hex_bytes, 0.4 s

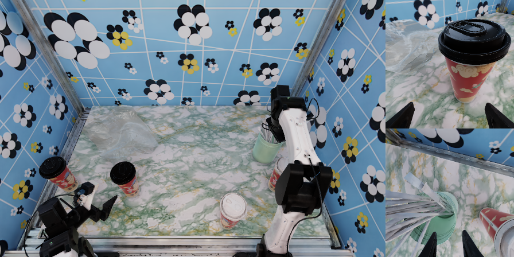R 346 673 525, 35 90 25, 31 14 -94, 31. L -327 768 329, 43 34 84, 88 7 -48, 90. Camera 885, 0 77 64, 100 0 0

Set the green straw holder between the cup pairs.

78282590973A7DD7CCAAD7F48098067EF7EE7BD006
